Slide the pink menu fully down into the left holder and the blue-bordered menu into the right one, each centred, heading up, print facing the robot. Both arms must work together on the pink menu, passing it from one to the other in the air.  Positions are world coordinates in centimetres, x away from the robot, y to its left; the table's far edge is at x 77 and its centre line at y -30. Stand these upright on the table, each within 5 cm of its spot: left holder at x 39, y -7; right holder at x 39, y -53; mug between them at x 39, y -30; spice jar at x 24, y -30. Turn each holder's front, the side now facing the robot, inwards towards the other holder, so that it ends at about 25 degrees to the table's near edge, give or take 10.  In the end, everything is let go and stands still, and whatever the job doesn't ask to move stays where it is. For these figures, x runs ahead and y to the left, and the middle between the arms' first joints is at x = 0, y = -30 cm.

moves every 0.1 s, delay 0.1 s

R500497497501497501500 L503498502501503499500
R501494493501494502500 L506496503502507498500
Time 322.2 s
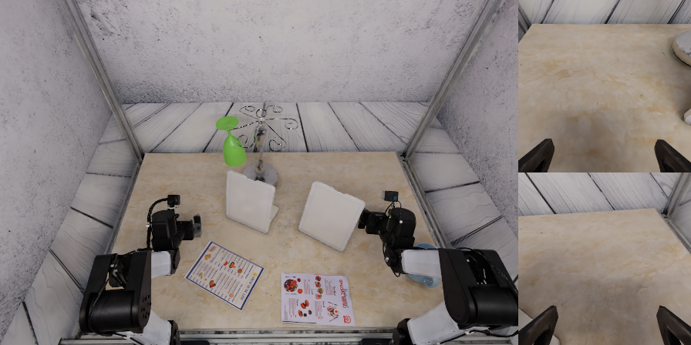C549 R602701387506543590600502492091 L441705384500550587600499501091

R502488487503489504500 L513492506503513496500
R501482482504484506500 L517488509504518494500
R497478478505479508493 L520484513506522492500
R492479475505474509493 L523481515507525491500
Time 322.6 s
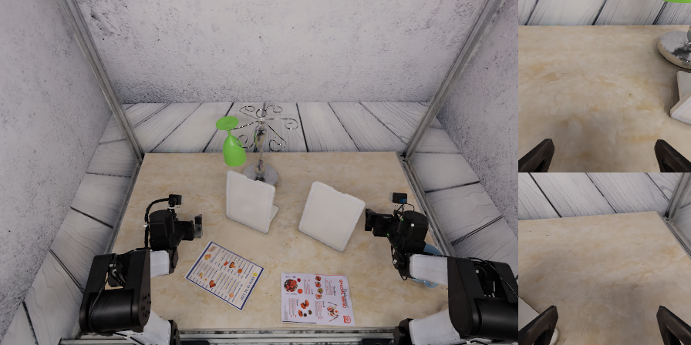C549 R606697384499540592600506498090 L444704384512549587599494490091

R489481473504471509492 L526480514508527491495
R486483471504470510500 L528479513508528491495
R480485472504469510494 L529478512509529491495
R477484474504468510500 L529477512509529491500
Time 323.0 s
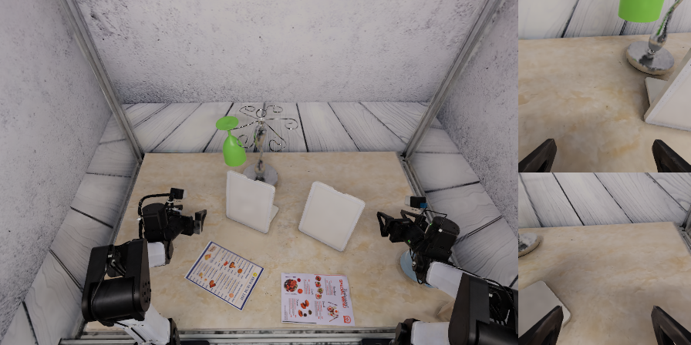C549 R609691377478534592597514518081 L450700389535542584594486467086

R472485478505468510500 L528478510509529491500
R470484481506469510500 L527478509509529490500
R467486484507470511500 L526479508508529490500
R466491486506471511500 L525480506508528490500
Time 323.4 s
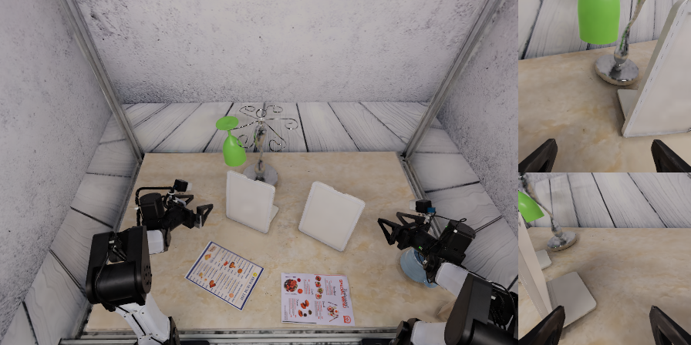C549 R603688371452527584588521543078 L457695393559532574581482444085

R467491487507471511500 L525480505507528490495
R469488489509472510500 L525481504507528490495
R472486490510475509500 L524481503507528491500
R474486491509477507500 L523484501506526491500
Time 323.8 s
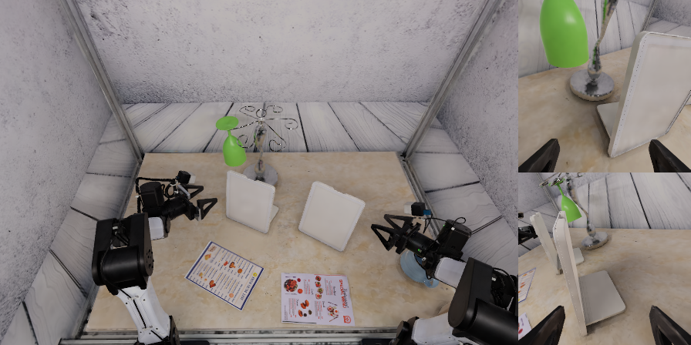C549 R595688368431518571572530563078 L463690397578521559563480425081

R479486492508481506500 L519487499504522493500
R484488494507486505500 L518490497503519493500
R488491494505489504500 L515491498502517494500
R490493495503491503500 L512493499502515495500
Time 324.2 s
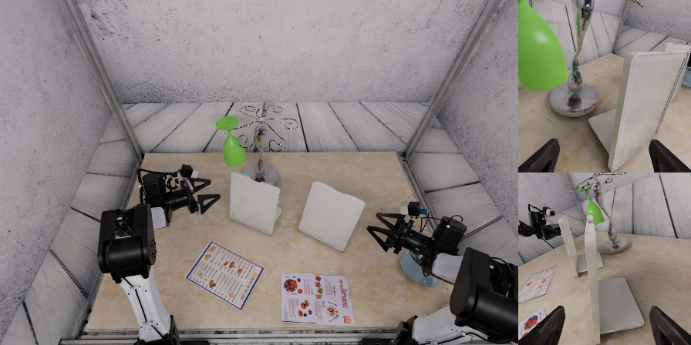C549 R590686367421509560560528575078 L468687399589513544546481413081

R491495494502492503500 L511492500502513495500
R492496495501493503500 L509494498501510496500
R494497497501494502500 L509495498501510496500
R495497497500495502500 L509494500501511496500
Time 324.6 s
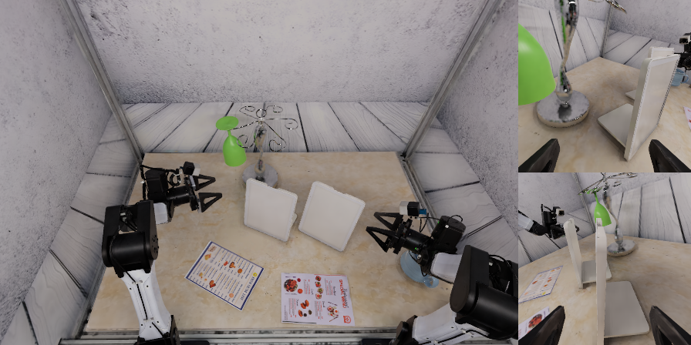C549 R589685366418507557557527578078 L471685399593509536537481409081

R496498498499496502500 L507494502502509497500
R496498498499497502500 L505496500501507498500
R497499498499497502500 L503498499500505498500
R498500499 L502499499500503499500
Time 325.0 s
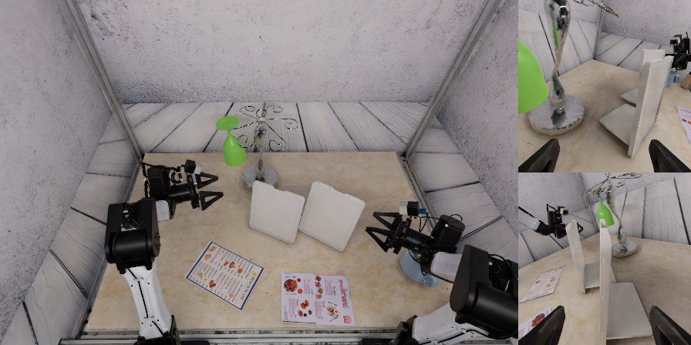C549 R588684366417506555554527579078 L472684399595507530531482407081

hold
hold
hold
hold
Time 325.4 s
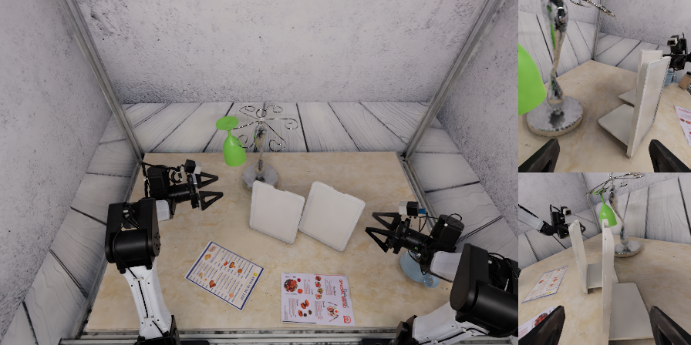C549 R588684366416505554553528580078 L472683399596506529529482406081

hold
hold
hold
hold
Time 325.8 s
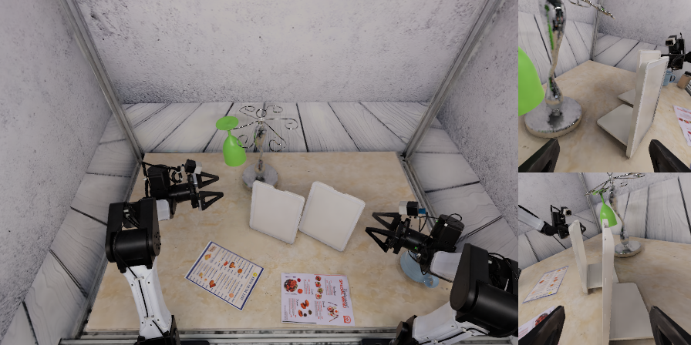C549 R588684366416505554553528580078 L472683399596506528528482406081

R491500505500500500490 L506500498499502500500
R483501511500500500490 L511500496499503500500
R474502517501500499483 L516500493500505500500
R473503521501502499488 L517501492500505500500
R475501522502504499483 L516500491501505500500
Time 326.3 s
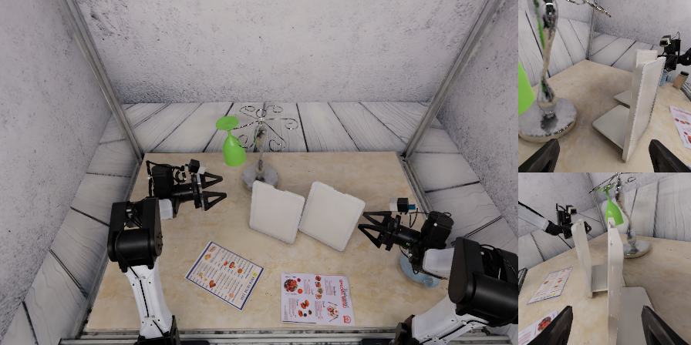C549 R580685368413505549548531582061 L476684398597506524525480405081

R478500523503505499489 L516500491501505500500
R486497520504506498487 L516500491501504500500
R492495519504506498492 L516500490500504500500
R500494514504507498500 L516500490500504500500
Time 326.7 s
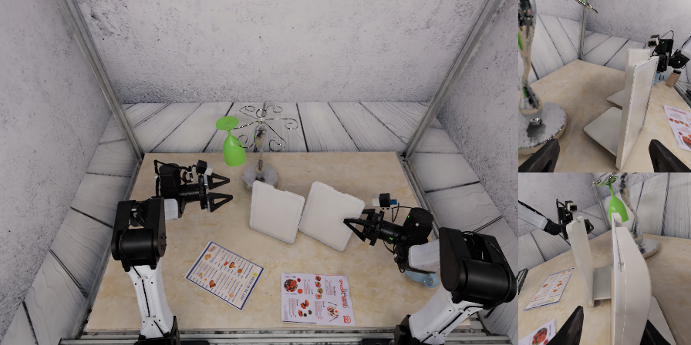C549 R571687372412506547546532583042 L482683396598506519519481404081

R503496510504506499500 L516501489500505500500
R504498507503505499485 L516501489500505500500
R504498506503504499485 L516501489500505500500
R504498505503504499480 L516501489500505500500
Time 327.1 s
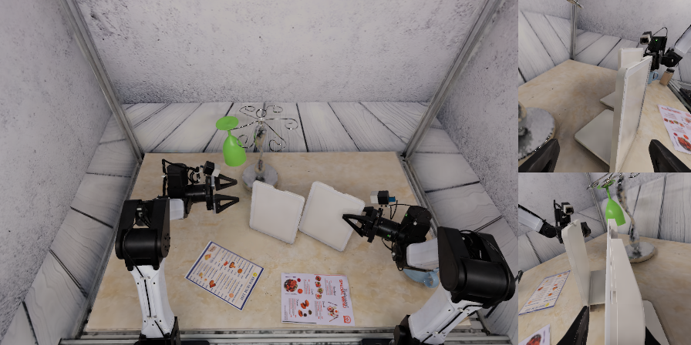C549 R571686374413506549548530582030 L487683394599505513514481403081

R503498505503504499487 L516501490500505500500
R503499504502503499480 L517500491500505500494
R502500502501502499486 L518500492500505500494
R501497501501501500489 L523500493501507500488
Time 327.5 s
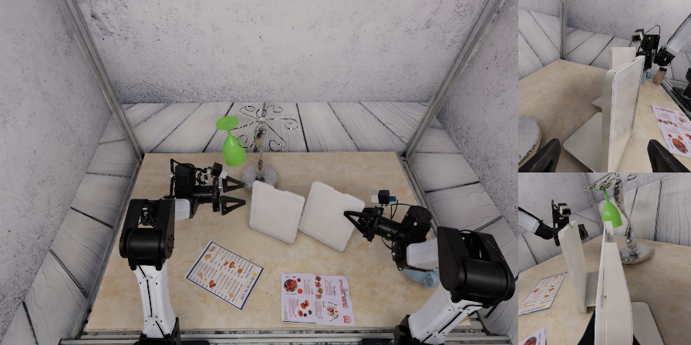C549 R571686375414506551550529582012 L493684391600505507508480402077

R501494500500501500489 L529500494501509500491
R501490500501501500489 L530501496501510500488
R501485500 L528501496500509500492
R508486503501499500490 L520502497499506500489
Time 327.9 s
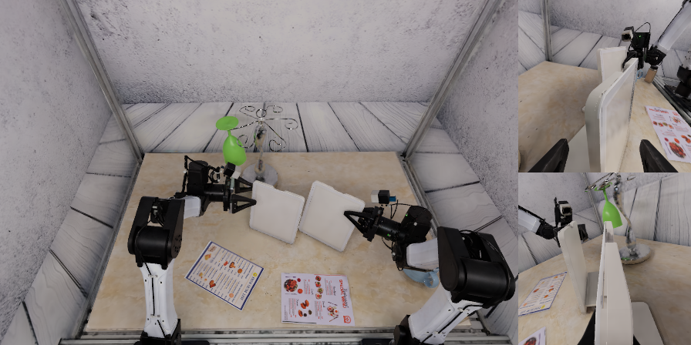C549 R572685375414506551550529581012 L503683390600505497498482402062

R515487506501497500490 L513503497499503500493
R524488510502494499490 L506503499
R530491511503492499490 L502501500
R526498507503491500490 L499500501500499500480
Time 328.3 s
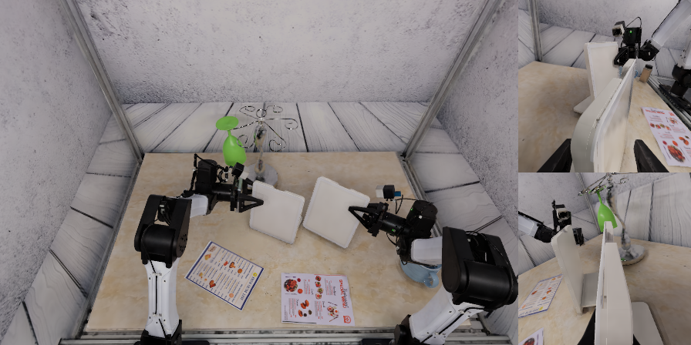C549 R577683379415507552551530580012 L508684389600505493494481402054

R519504501501490501490 L499500501501499500480
R508509494501490501490 L500500498501499500479
R502508492502491501490 L500500496500499500489
R499506492502494501490 L501501492500499500488
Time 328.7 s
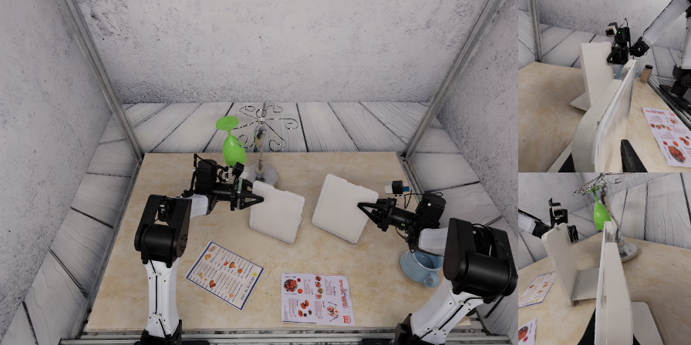C549 R584685382413507549548528583012 L508683389600505493494481402027

R499505493500495502490 L502502488499499501493
R499505493498497502490 L503501487499499501490
R499505494498497502490 L503500487499498501494
R499505494497497502490 L502498490499497501483
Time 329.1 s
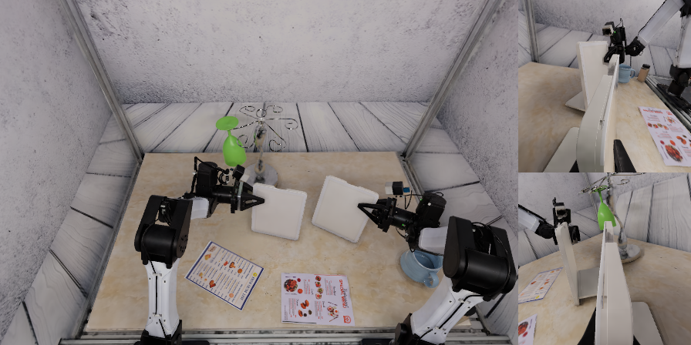C549 R584685382412506547546526585012 L509684386599505491492481402015

R499505494497497502490 L500497494500497501486
R499505494497498502490 L499496498500497501488
R499505495497498502490 L499496498500497501488
R500504496496499502490 L499496498500497501488
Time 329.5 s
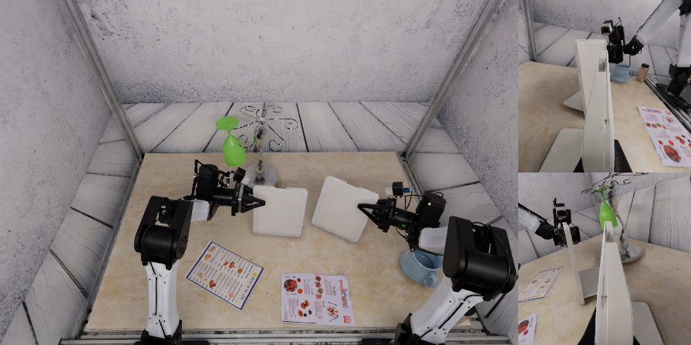C549 R583685382411506545545525586012 L509685385600505491492481402012

R500505496496499502490 L499492498
R500504497496500502490 L499490499
R500504498497500501490 L499490500
R499504499497500501490 L500488500
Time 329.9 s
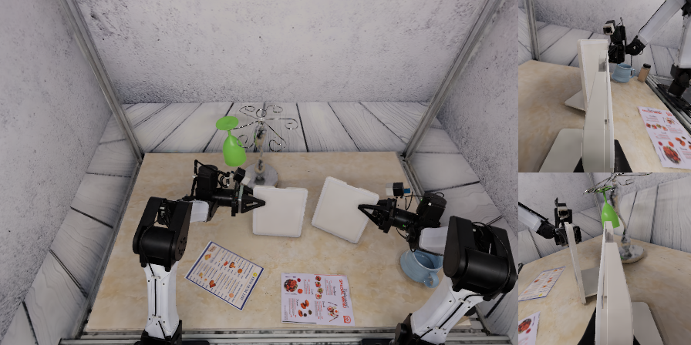C549 R583685381410505544544525586012 L509684385600506493494480402012

R499504499497501501490 L500486499
R500504499497501501490 L500483499
R500504499497501501490 L499484499
R499504499497501501490 L500485499
